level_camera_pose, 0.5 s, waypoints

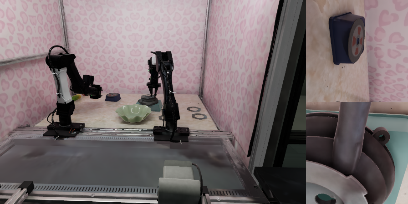R 3 435 1396, -6 100 -3, 99 6 -14, 20. L -386 424 1421, 27 36 89, 10 -93 34, 33. Camera 536, 0 33 94, 100 0 0
R501609599494600497599506486020 L403606605527536589510407534033

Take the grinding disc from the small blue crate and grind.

R501607599493600497599507487009 L403606605527536589510407534032
